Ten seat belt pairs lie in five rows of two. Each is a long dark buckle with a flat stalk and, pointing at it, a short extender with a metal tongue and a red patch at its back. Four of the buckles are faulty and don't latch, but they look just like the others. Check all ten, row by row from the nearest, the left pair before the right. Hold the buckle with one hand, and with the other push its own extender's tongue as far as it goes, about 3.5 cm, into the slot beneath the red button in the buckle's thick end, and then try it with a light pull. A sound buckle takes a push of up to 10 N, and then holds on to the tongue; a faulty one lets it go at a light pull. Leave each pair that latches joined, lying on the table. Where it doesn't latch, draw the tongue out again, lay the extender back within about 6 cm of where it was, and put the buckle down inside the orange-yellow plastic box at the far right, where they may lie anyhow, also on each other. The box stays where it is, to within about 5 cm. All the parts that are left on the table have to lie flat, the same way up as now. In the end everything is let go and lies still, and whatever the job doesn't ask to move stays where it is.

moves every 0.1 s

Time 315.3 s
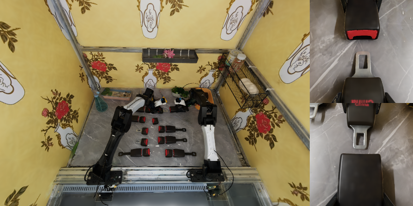C551 R545720410424565494489497599048 L513718405567574508510502401049

R490500501 L499497503
R489501500 L498497503
R488501499499501500490 L498497504
R488501499 L498497504
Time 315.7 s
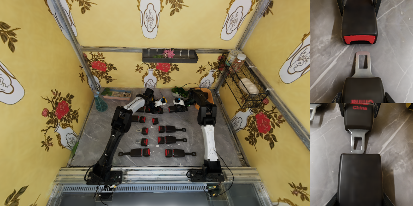C551 R543720410424565494489496599048 L513718405567574508510501400049

R487501499 L498497504
R485501500 L498497504
R484500499 L499497504
R483499498499500502490 L499497504
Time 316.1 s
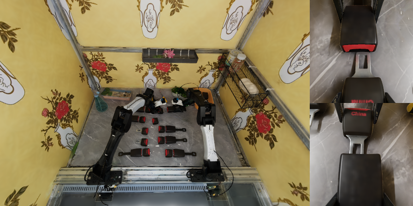C551 R540720410424565494489496599048 L513718405567574507510501400049

R483497498499500503490 L505495503502500497490
R483496498499499505490 L510493503503502495490
R483497497499499505490 L511493503504502495490
R483497497498499504490 L515493504504502494490
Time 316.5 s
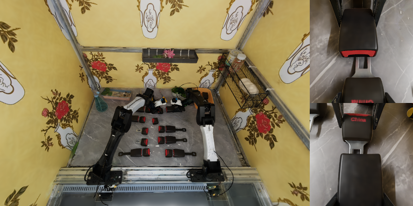C551 R537720410424564494489496599048 L512718404567574507510501400049

R486497498498500504490 L518493504504502494490
R488497498498500503490 L520493504504502494490
R489497499499500503490 L520492504504502494490
R489498498499500503490 L521492504504502494490
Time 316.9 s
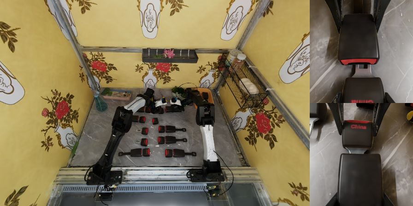C551 R536719409423564494489496599048 L514718405567574507509501400049

R489498498499500503490 L522493503504502494490
R489498497498499503490 L522493503503502494490
R490499497498499503490 L520492503503502494490
R490499497498499503490 L519492502504502494490
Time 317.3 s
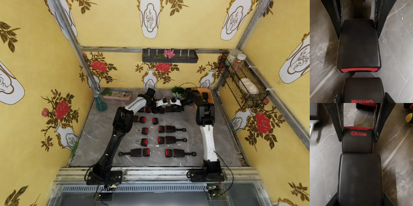C551 R535719409423563494489496599048 L516718405567573507509501400049

R491499497 L517492501504502494490
R491500497 L516492501504502494490
R492500498 L515492501504502494490
R494500499 L514492501503502494490
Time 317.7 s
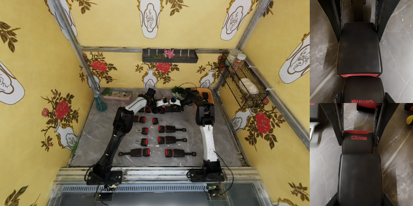C551 R534719409422563494489496599048 L516718405568573507510501400049

R494500499 L514492501504503495490
R494500499 L514492501504503495490
R494501499 L513492501504503495490
R494501498 L512493501503503495490
